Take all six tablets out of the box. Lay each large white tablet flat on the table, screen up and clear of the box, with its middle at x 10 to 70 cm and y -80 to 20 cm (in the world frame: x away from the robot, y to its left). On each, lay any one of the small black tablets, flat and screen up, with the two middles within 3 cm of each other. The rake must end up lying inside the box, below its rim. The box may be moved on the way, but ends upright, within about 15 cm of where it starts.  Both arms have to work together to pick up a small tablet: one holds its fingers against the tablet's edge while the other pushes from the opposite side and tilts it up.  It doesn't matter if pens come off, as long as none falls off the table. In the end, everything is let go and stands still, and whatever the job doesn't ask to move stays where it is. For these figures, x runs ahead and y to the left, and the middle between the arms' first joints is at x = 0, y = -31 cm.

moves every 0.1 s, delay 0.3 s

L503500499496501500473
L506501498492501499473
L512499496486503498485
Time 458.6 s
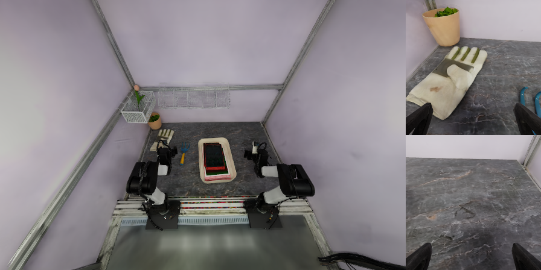C551 R597704380506544590600494497092 L435696378479534592598504521092

L517493498483504498500
L520495496479504497500
L521503492474504497500
L520511486471504497500
L520513483469504497500
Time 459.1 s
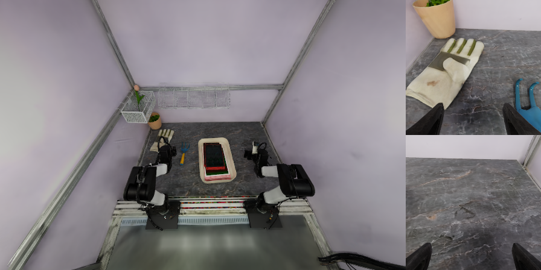C551 R597704380506544590600494497092 L439694378483547587598506516065

L520511482470504497500
L520509482470504497500
L520512482469504497500
L520515480468504497500
L520514478468505497500
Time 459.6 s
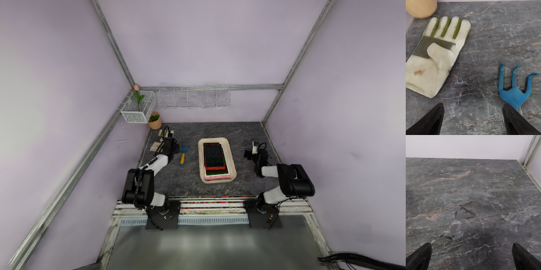C551 R597704380506544590600494497092 L446693376489572569599507509065

L520511477469505497500
L520510477469504497500
L521509477470504497500
L521509476469504497500
L520508475469504497500
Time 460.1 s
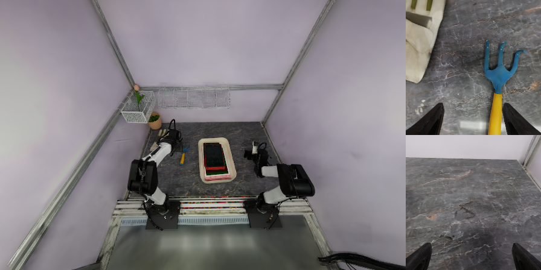C551 R597704380506544590600494497092 L454695373495591541600505501065

L519509475469504497500
L519510474469504497500
L513522476476503498500
L507530478483502499500
L503533481490501500500
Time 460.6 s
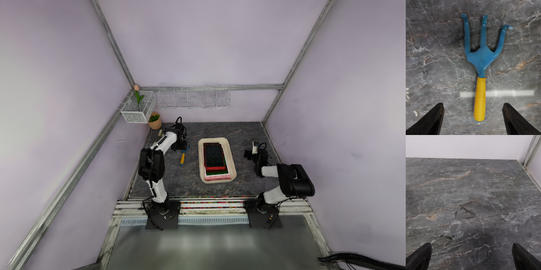C551 R597704380506544590600494497092 L461698371500599511600501494065

L501532486493500500500
L502524493496500500500
L503520497
L502517498
L502517496
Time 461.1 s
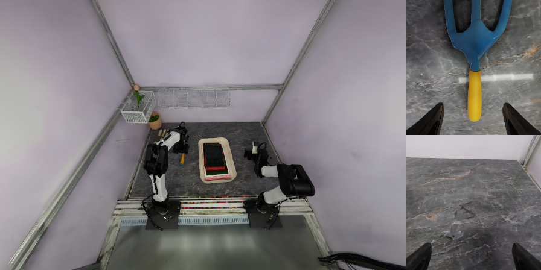C551 R597704380506544590600494497092 L463708366501600498600499493065

L502517495497500500500
L502516494497500500500
L502515494497500500500
L502515494497500500500
L501514494496500500500
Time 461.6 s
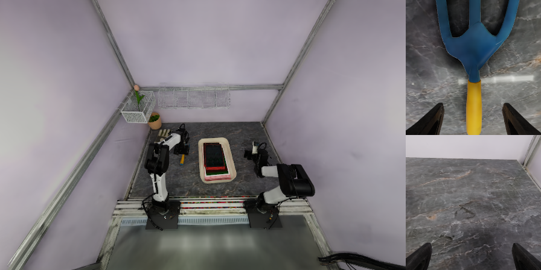C551 R597704380506544590600494497092 L463712367501600499600499493065

L501511494496500500500
L501508494496500500500
L501506493497501500500
L501506493496501500500
L501506492496501500500
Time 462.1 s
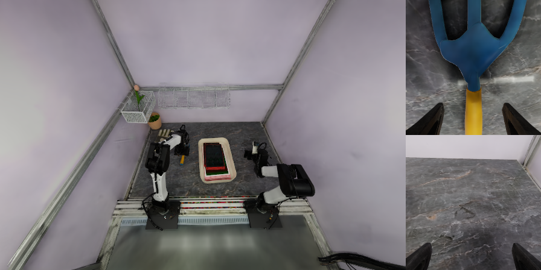C551 R597704380506544590600494497092 L463715367501600499600499493065

L501505493496500500500
L501504493497500500500
L500504494
L500502495
L500501497
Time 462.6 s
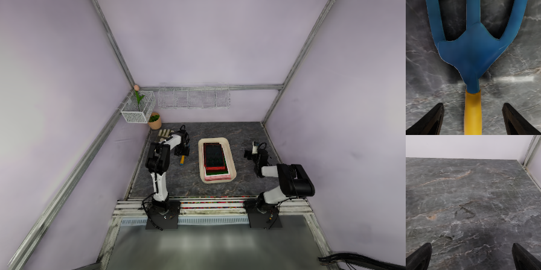C551 R597704380506544590600494497092 L463716367502600498600498493065

hold
hold
L499500498499500501460
L498500496499500501460
L498500497499500501460
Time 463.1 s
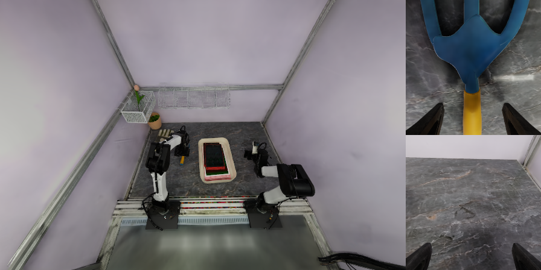C551 R597704380506544590600494497092 L463716366502600498600498493065

L499500498500500500473
L499498500500500500483
L499498500500500500483
L497489499500497500483
L495479498500494500490
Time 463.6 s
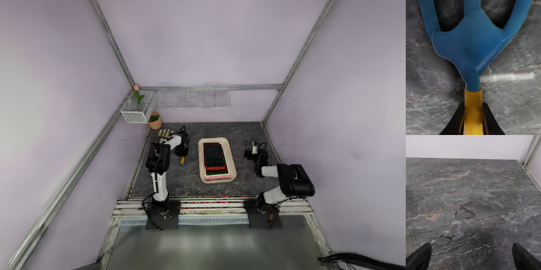C551 R597704380506544590600494497092 L463717365502600497600498493017

L490473497500487500490
L485467496501480500490
L482467499503475500490
L481468502505472500490
L481472502506472500490
L482476501505472500490
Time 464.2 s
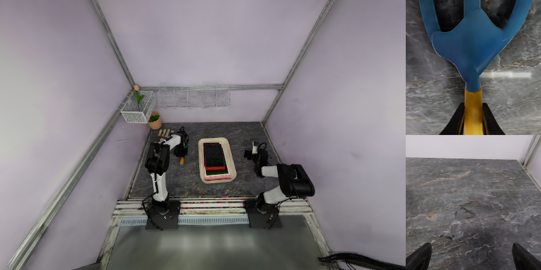C551 R597704380506544590600494497092 L461713362501600492600499506017

L481480499505471500490
L481484497504471500490
L481486496503471500490
L481486497503471500490
L481486498504471501490
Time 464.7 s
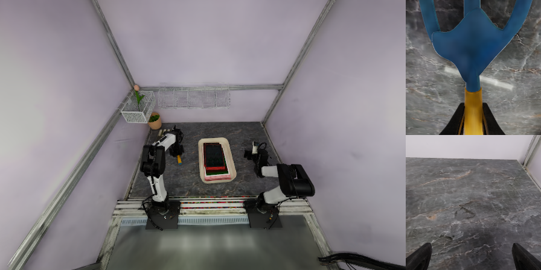C551 R597704380506544590600494497092 L454709362502600495592500538017

L481487496504471501490
L481488496504471501490
L480488497504471501490
L480489499504471501490
L480490499505471501490
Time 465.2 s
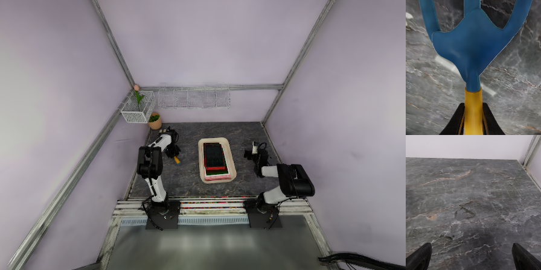C551 R597704380506544590600494497092 L448708360503600495575501567017

L480491499505471501490
L480492499505471501490
L480493501506471502490
L481495501506471502490
L480498501506471502490
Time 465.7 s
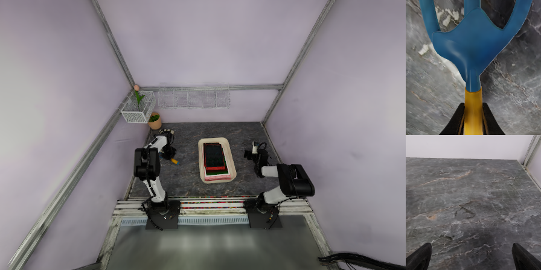C551 R597704380506544590600494497092 L440709358503600494545504589017

L479500502506471502490
L482502504506476502490
L487503506506482502490
L491503507506487502490
L492503507505490502490
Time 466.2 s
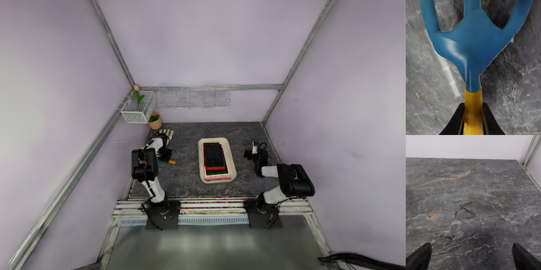C551 R597704380506544590600494497092 L433712356503600495517504598017

L491503506505491502490
L491504505504492501490
L491505504503493501490
L491505504503493501490
L493504504503494501490
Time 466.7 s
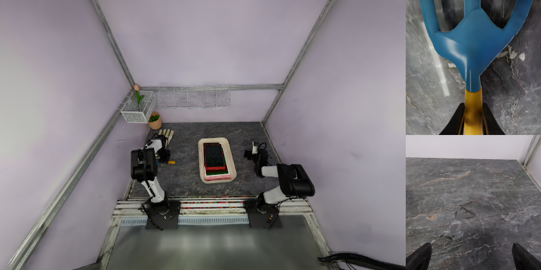C551 R597704380506544590600494497092 L432715356503600498506502600017

L494502504502496501490
L495501504502497501490
L495499504502497501490
L495499504502497501490
L495499503501498501490
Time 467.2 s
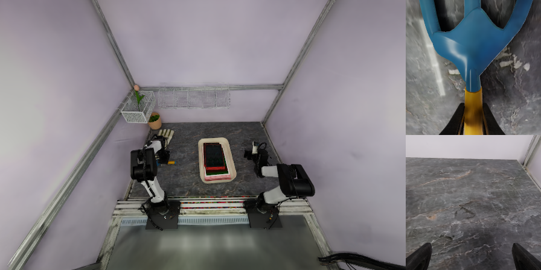C551 R597704380506544590600494497092 L431716356503600499502501600017

L496499503
L497499502
L498499502
L498499502
L498499502
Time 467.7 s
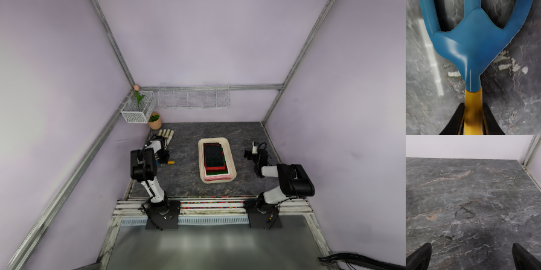C551 R597704380506544590600494497092 L430716357503600500501500600017

L498499502
L498499502
L499499502
L499498502
L499498502
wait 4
L500500499500500500540
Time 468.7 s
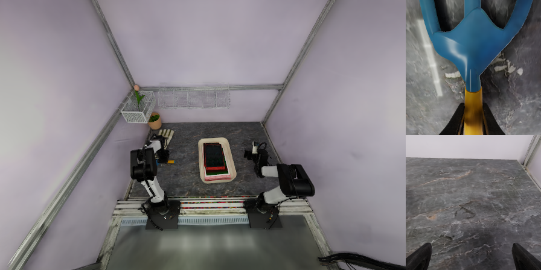C551 R597704380506544590600494497092 L429716358502600501500499600017

L500500499500500500540
L500500499500500500540
L501500499500500500516
L501500499500500500510
hold
hold
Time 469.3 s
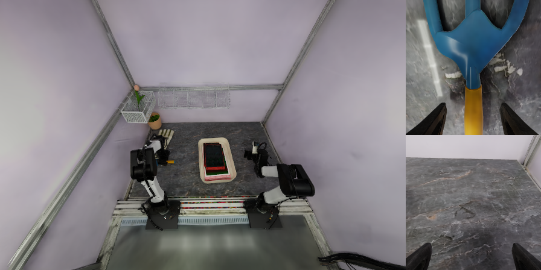C551 R597704380506544590600494497092 L429716358502600501500499600067

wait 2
L500489499
L500478499
L500456499
L500436501
L505428499502503500500
L511431494500506500500
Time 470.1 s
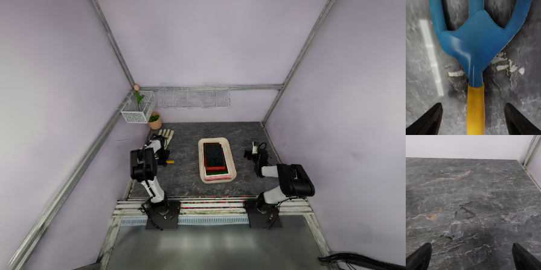C551 R597704380506544590600494497092 L429713357502600499500501600069

L523454487497513499500
L533472486496519499500
L539486486496524499500
L539488491498526499500
L537488496501526499500
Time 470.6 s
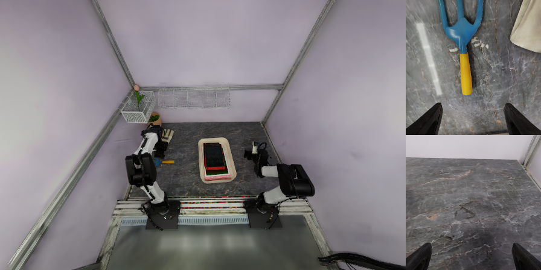C551 R597704380506544590600494497092 L436691359501600503512497599069

L536487498503526499500
L537487500504526499500
L537488500504527499500
L537489501504527499500
L537490502505527499500
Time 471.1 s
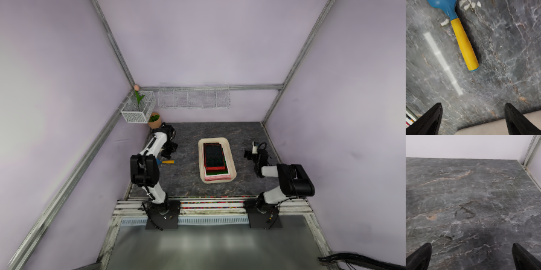C551 R597704380506544590600494497092 L450690357502600500540499592069

L537491502505527499500
L537492503505527499500
L537492505505527499500
L537494507505527499500
L538497507504527499500
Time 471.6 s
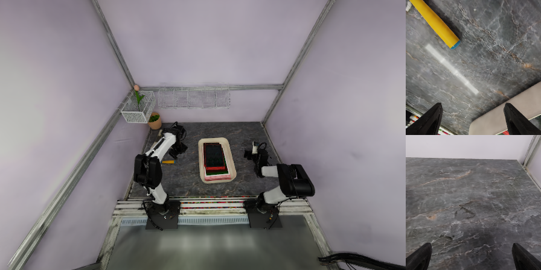C551 R597704380506544590600494497092 L467688355503600502571496571069

L538500507503527499500
L538501506503527499500
L539500506503527499500
L540500506503527499500
L540501506503527499500
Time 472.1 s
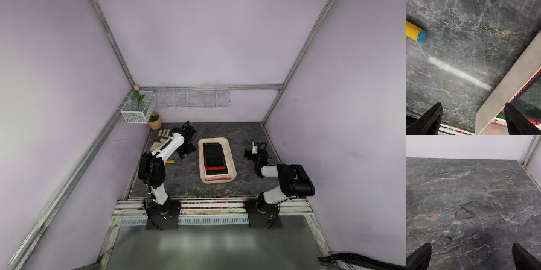C551 R597704380506544590600494497092 L480687355505600503588494547069

L537508505503526499500
L533515505503524499500
L523513505502517499500
L514517506502510498500
L508519506502505498500
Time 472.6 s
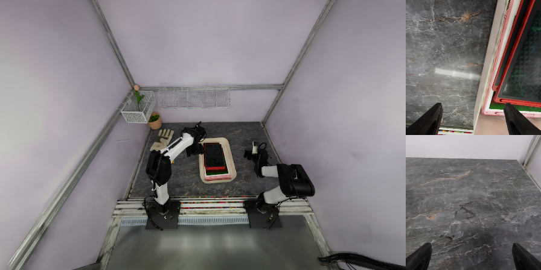C551 R597704380506544590600494497092 L494689354506600503598494517069

L505522505502503498500
L504522503501503499500
L505519504501503499500
L505516505
L504515504
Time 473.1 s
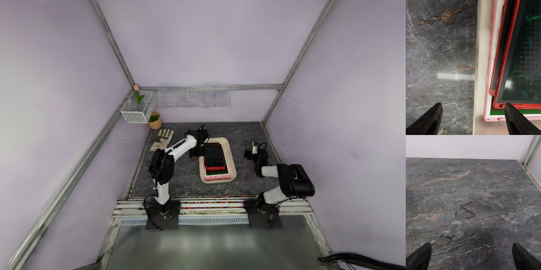C551 R597704380506544590600494497092 L496696354506600503599493510069

L503515503
L503516502
L503516502
L503513502
L503509502
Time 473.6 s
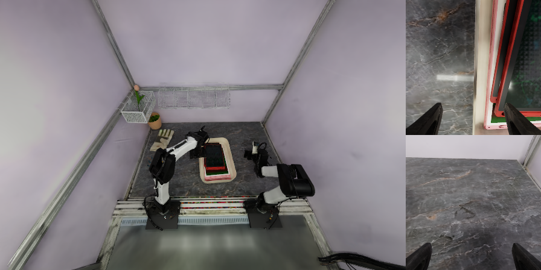C551 R597704380506544590600494497092 L497699354507600504599493509069

L502507502
L502506501
L502506501
L501506501
L501506500
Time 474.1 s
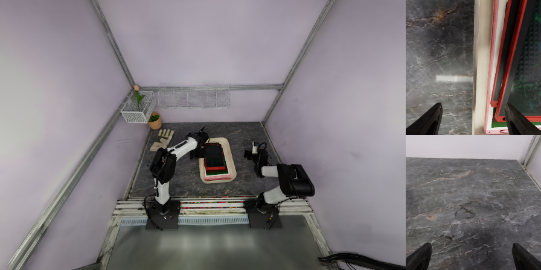C551 R597704380506544590600494497092 L497701355507600505599492509069

L501505500
L501502500
hold
hold
hold
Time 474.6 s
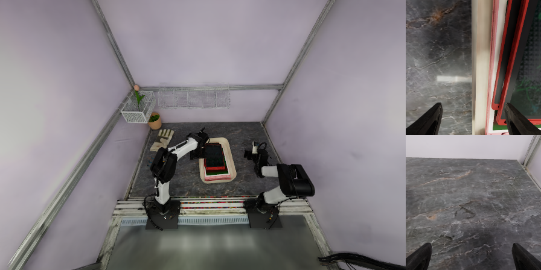C551 R597704380506544590600494497092 L497703355507600504599493508069

L501502499500499499460
L501504499500499499460
L501506498500499499460
L502506498500499499469
L502504499500499499478
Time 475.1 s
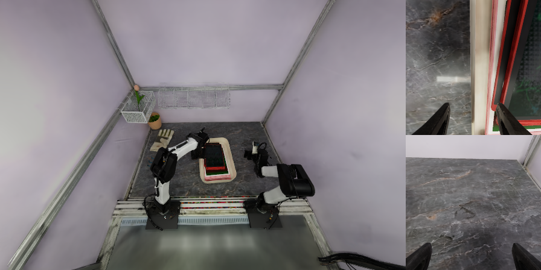C551 R597704380506544590600494497092 L497704355507600504599493508031

L502502499
L501502499
L501502499
L496504487497498502498
L490506476493495504498
L487506467493490504498
L484506460493485504498
L483506454493481504498
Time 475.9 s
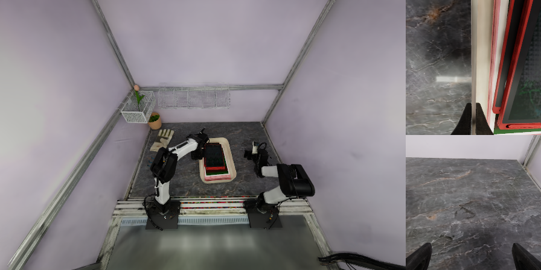C551 R597704380506544590600494497092 L497705355508600505599492508002

L483505453492479504498
L484505454492478504498
L484505454492477504498
L484505454492476504498
L485504455492476504498
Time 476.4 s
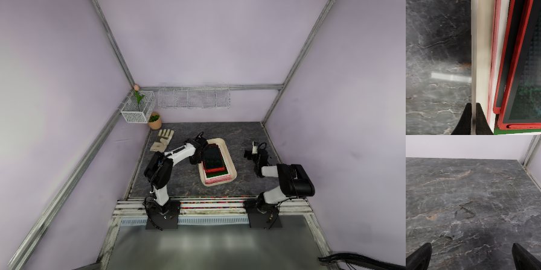C551 R597704380506544590600494497092 L494705345507599508596492526002

L485504456492475504498
L485504457492474503498
L485504458492473503498
L486503459492473503498
L487503460493473503498
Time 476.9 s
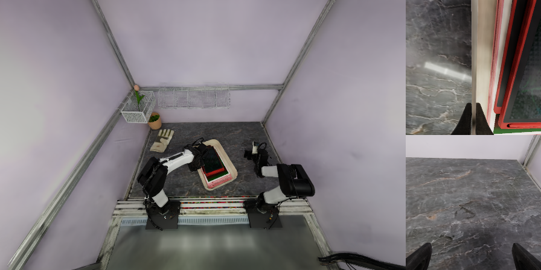C551 R597704380506544590600494497092 L493705335505599509589492545002

L488503460493472503498
L488502461493472503498
L489502464493472503498
L488502471493477503498
L488502473494478503498
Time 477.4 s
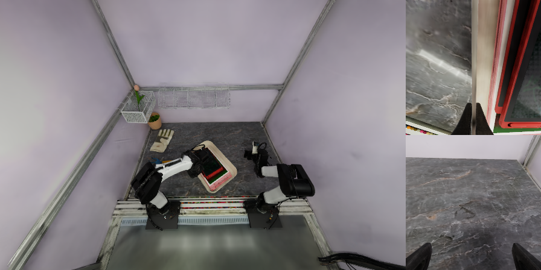C551 R597704380506544590600494497092 L492705326503599510578492562002

L488501474494478503498
L488501474494478503498
L488501477494480503498
L489501481495481502498
L490500485496482502498
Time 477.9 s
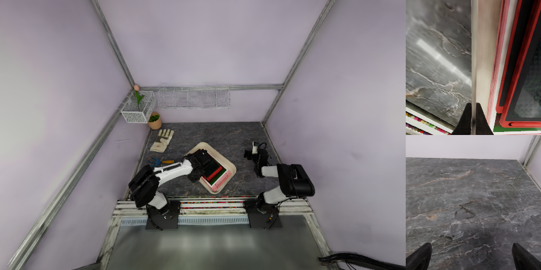C551 R597704380506544590600494497092 L493705321502600510568492573002

L490500490498483502498
L490499494499485502498
L490499497500487501498
L490499497500488501498
L490499497500488502498
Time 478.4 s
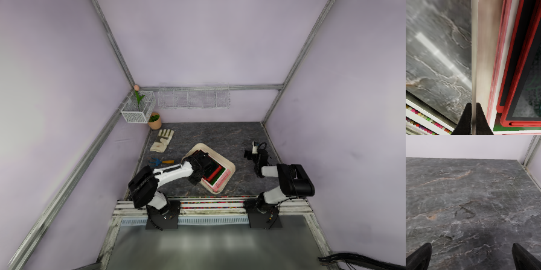C551 R597704380506544590600494497092 L493705319502600510562491578002

L490499497500488502498
L490499497500488502498
L490499497500489502498
L490499497500489502498
L490499498500489502498
L491499499500491502498
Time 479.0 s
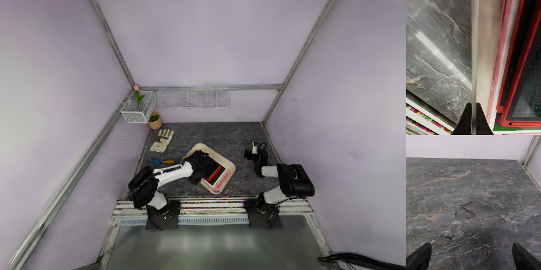C551 R597704380506544590600494497092 L493705318501600510561491579002

L492499500500493502498
L493499500500495502498
L494499500500496502498
L494499501
L495499501
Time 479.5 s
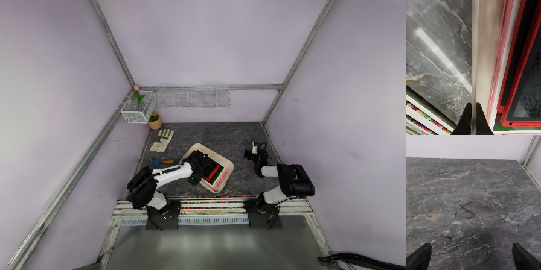C551 R597704380506544590600494497092 L492705318501600510555491583002

L496499501
L496499501
L497499501
L497499500
L498499500
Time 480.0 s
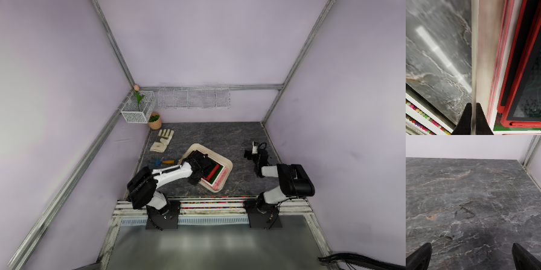C551 R597704380506544590600494497092 L491705318500600510553492585002

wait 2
R500500500500500500478 L498499500500501501540
R500500500500500500478 L498499500500501501540
R500500500500500500489 L503499500500503499534
L515500500500506494510
L517500501500506493505
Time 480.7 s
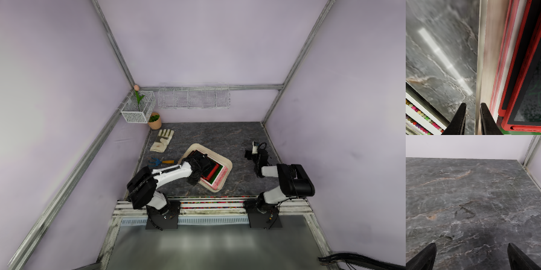C551 R597704380506544590600494497071 L487705318493599509549495587039

L517500501500506493500
L515500500500505493500
L512500500500503495500
L508488500500502496500
L504477500
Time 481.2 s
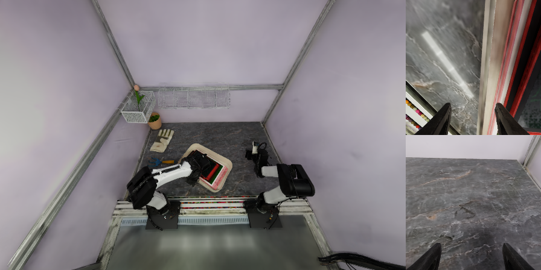C551 R597704380506544590600494497071 L488705319496599510551494586049

L501463500
L498456498
L493455495498500503500
L486469501498507505500
L481483508498515506500
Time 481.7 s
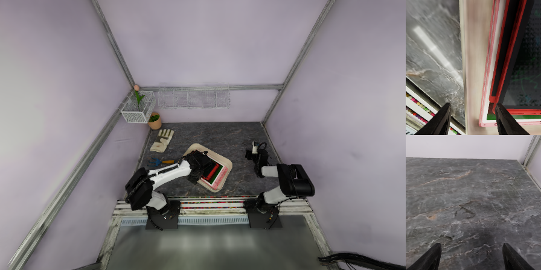C551 R597704380506544590600494497071 L493693321504599513553487584049

L478495515499521507500
L479498520500524506500
R500488500 L484497523501527504500
R500477500 L487497524502528503500
R500462501 L490498523502526502500
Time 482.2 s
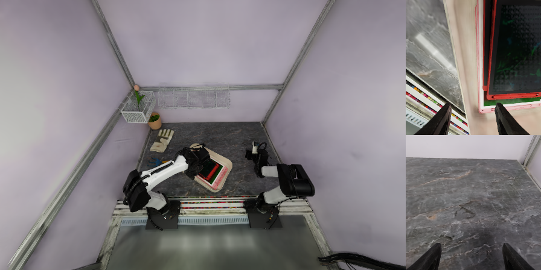C551 R597704380506544590600494497071 L489687324503599512565489575049

R500451503 L493499522502524502500
R500452501 L495500521502522501500
R500473498496500500500 L498501516501516501500
R490483489492500504500 L496501518501517501500
R480488481489501508500 L495501521501519501500
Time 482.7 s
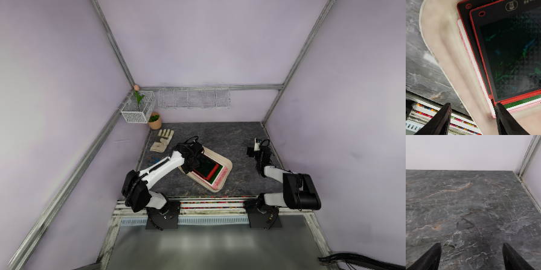C551 R597687381506539592600495496071 L484686331505599513586490551049

R479486482491501508500 L495501521502516501500
R476486480492503511500 L496501521502517501500
R475496476490505514500 L496502521502518501500
R472502474489505515500 L496501522502517500500
R471500472489506516500 L494501523502518500500
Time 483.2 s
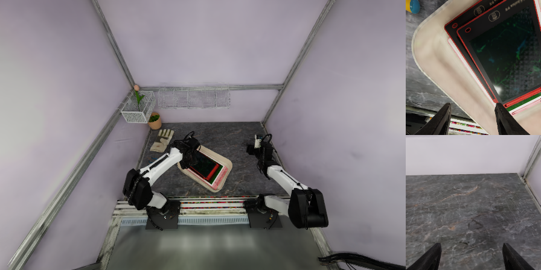C551 R588681376501547589600503498071 L482686336507599512594490532049

R471497473489507516500 L495501523502519500500
R473496475490507516500 L496501523502518500500
R473496474490507516500 L496502523503519500500
R473497473490508516500 L495502524503519500500
R474497474491508515500 L495502523503518500500
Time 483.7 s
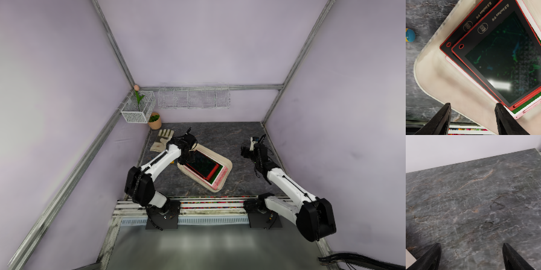C551 R573682365492558581598521495071 L479686342509599512599489511049

R474496474491508516500 L495501524503519500500
R474496473491509517500 L495502524503520500500
R475494475492508516500 L496502523502518500500
R474494475492509516500 L495502524502518500500
R473494476491509517500 L495502524502519500500
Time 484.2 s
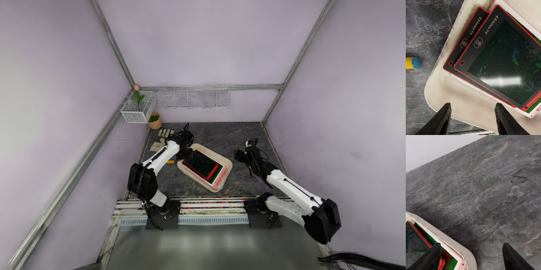C551 R559683354483565574592537488071 L476687349512599512599490489049

R474495477492509516500 L495502522502518500500
R474498477491509516500 L494503521502519500500
R473501477490509515500 L494504521502519500500
R474501478491508514500 L494504521502518500500
R473502479491509515500 L495509520501517499500
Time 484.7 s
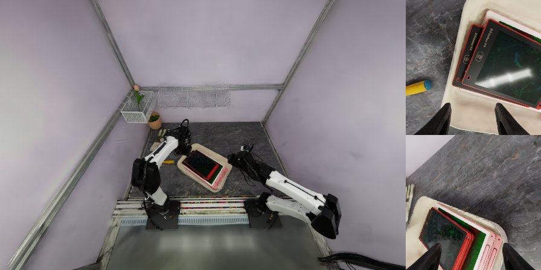C551 R547683345474569568583552480071 L473687355514598511595490469049

R472503479492509516500 L495514518501516499500
R472504480492508515500 L496517516501514499500
R482500489495508512500 L498513514501510499500
R488504494497507509500 L500517510501506499500
R491508496498506508500 L501521508501503499500
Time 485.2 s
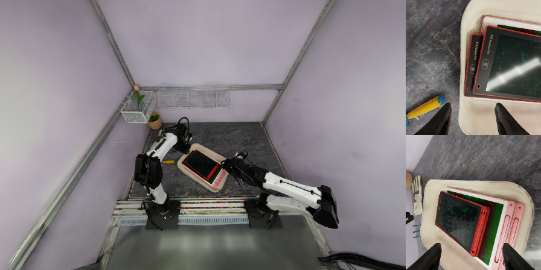C551 R533686333463572559572562469071 L470690360516598509586491449049

R491512495499505506500 L500525506
R493514495499504504500 L499527504
R494511497499504503500 L499525504
R495508498500503503500 L500521505
R496507498500503503500 L499519505
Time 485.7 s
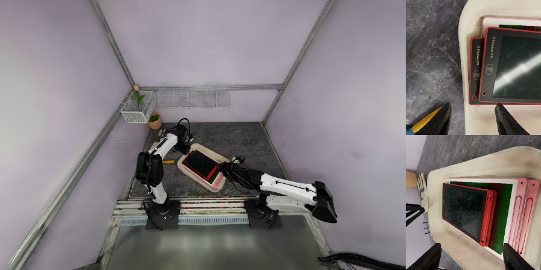C551 R528689330460571558565566463071 L470694361516598510583492445049

R497508498500502502500 L499519504
R497508498 L499520503
R498508498500502501500 L498520502
R499506498 L498517502
R501504499 L498514502
